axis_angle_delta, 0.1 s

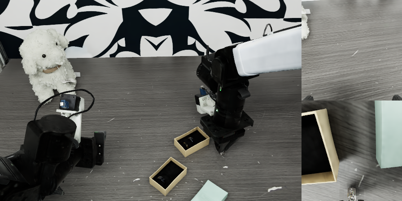R 307 -167 30, -1 -1 -100, 42 -91 1, 16. L 292 153 92, 90 -12 -42, -14 -99 -1, 76. Camera -138 -25 570, 75 5 -66, 3 -100 -4

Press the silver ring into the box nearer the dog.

right gripper: 1.1
left gripper: 7.6
